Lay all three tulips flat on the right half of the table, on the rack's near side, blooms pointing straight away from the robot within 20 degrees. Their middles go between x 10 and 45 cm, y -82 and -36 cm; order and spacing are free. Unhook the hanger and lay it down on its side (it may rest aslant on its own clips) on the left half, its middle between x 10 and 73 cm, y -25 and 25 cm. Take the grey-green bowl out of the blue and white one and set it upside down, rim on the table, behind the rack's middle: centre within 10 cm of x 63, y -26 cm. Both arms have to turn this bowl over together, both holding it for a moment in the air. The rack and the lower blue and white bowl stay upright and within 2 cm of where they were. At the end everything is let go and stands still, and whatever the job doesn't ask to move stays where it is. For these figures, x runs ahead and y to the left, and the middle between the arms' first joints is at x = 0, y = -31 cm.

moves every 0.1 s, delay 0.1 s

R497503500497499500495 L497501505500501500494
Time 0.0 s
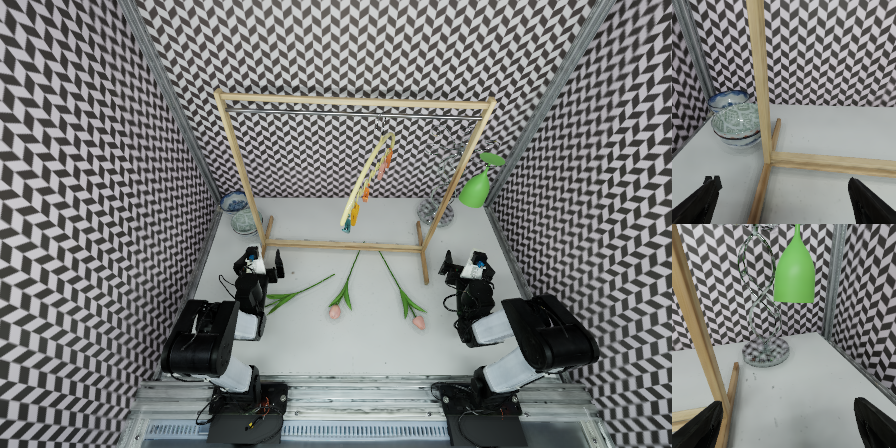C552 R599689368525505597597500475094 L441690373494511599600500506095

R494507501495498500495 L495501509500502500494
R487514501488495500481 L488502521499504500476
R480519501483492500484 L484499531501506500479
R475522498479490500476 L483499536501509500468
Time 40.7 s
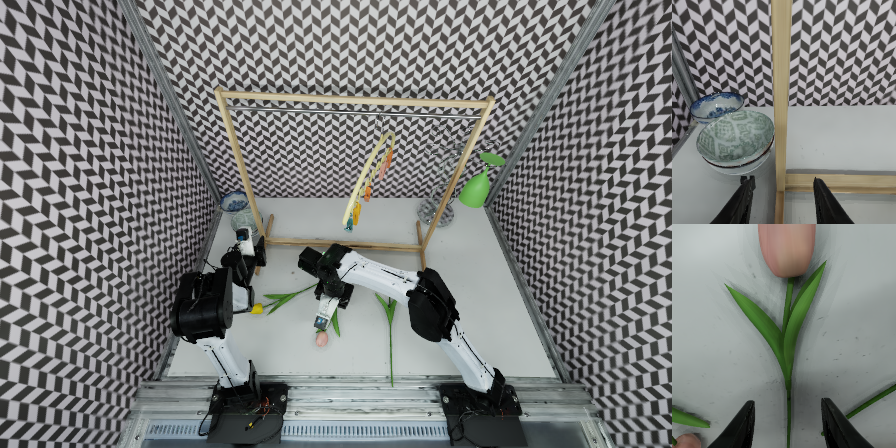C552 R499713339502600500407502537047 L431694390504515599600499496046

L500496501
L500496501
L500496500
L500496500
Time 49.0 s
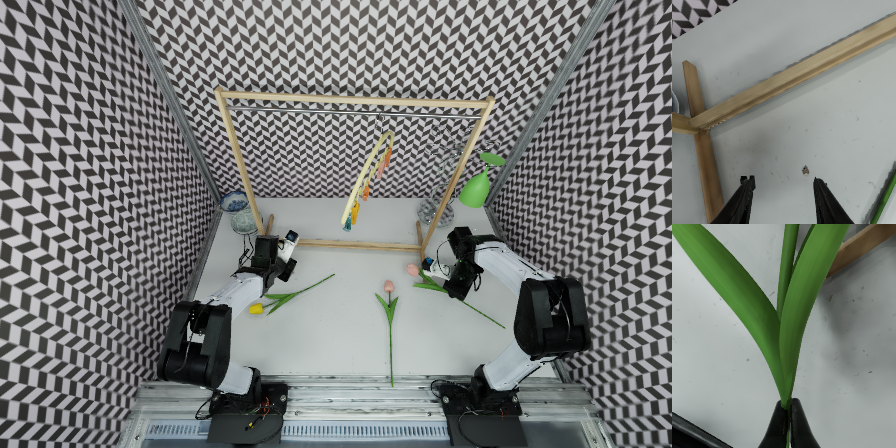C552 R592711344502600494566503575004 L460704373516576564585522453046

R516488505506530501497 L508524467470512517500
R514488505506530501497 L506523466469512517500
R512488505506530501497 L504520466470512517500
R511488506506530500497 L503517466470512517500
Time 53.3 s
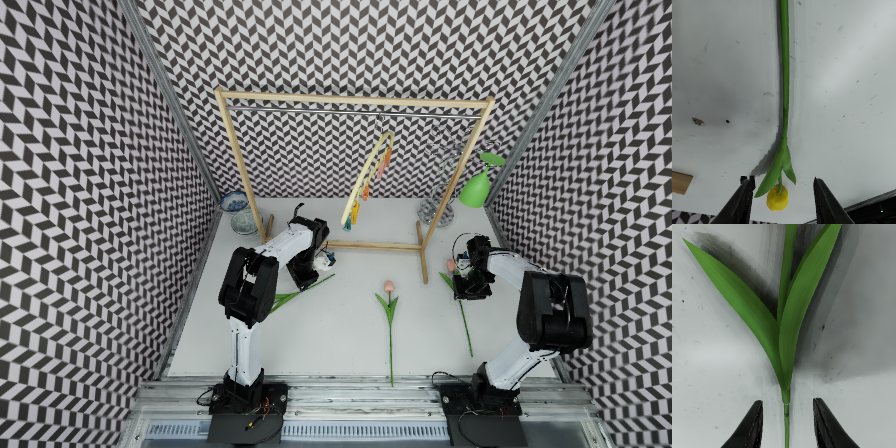C552 R602718347501600503600500497036 L468715354479597487550499413046

R489463491501499500500 L502535503
R483465488502498500500 L502528505
R480466488503497500500 L502523505
R479464491505497500500 L501516503
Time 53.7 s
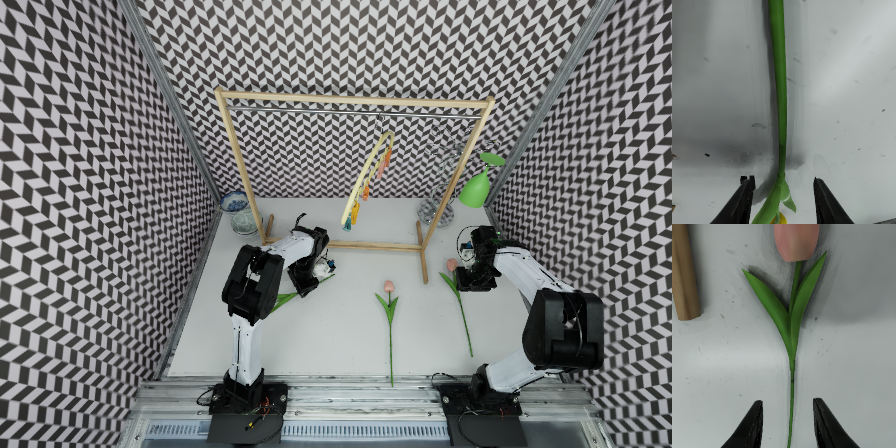C552 R598705347501599510600499500036 L469723354480597488550500413046

R479463493506497500500 L501513501
R479465494506497500500 L500510500
R479465494507498501500 L499509499498503500500
R480465494507498501500 L499508498498503501500
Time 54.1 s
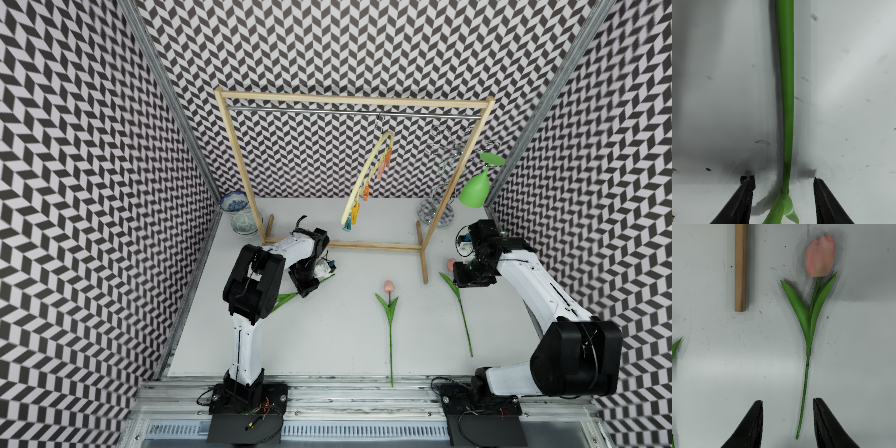C552 R591692347499598521600500504036 L469724355480598490550501413046

R480465495507498501500 L499508498498503501500
R480464496508498502500 L498507497498502501460
R480464497508498502500 L499507497497502501460
R481466497508498502500 L499506497498502500474
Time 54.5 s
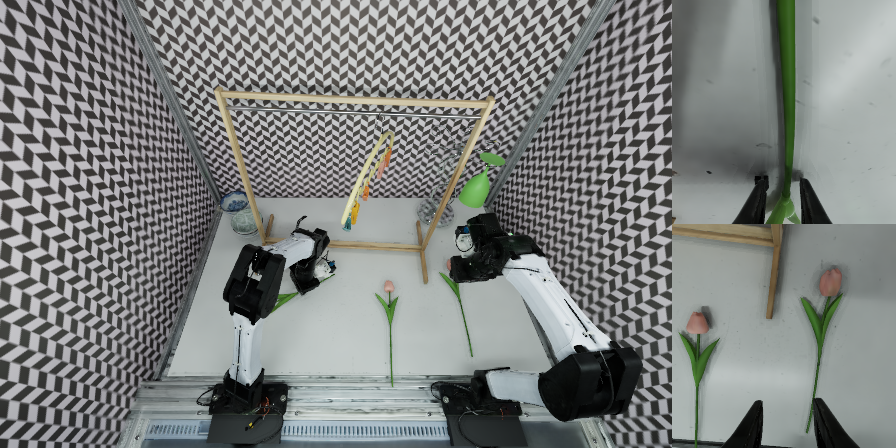C552 R584679346496595532600502508036 L469725355480597489549501413004

R487478497504499501500 L499504498
R490483498503500501500 L499504498
R491486498502500501500 L499504498
R490484499503499501500 L500504498
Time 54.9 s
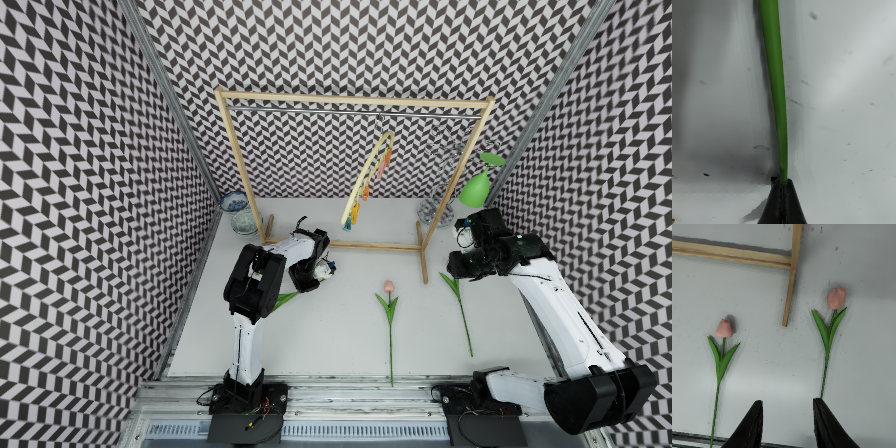C552 R580671346493592537599504510036 L469725355480597489549501413004

R491483500504499501500 L500504498
R493486500504500501500 L499504498
R494490501 L499504498
R494492501502500500500 L499504498
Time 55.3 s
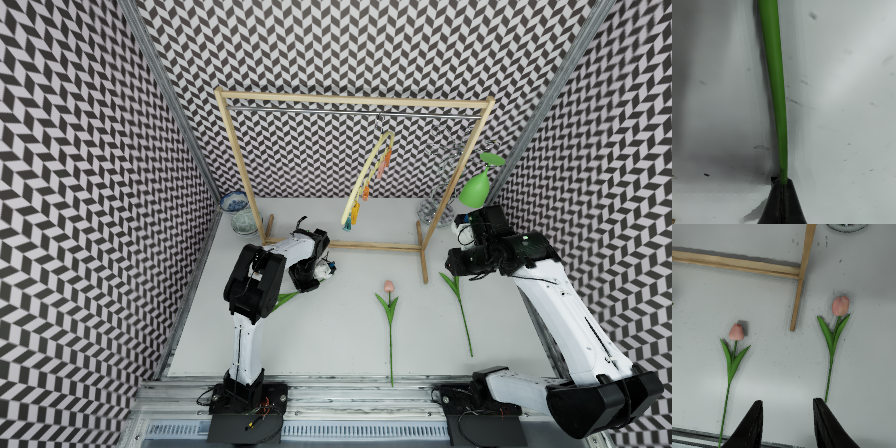C552 R577666346490590541599505511036 L469725355480597489549501413004

R496494502 L499504498
R496495502502500500500 L499504498
R497494502 L499504498
R496493502502499500500 L500504498
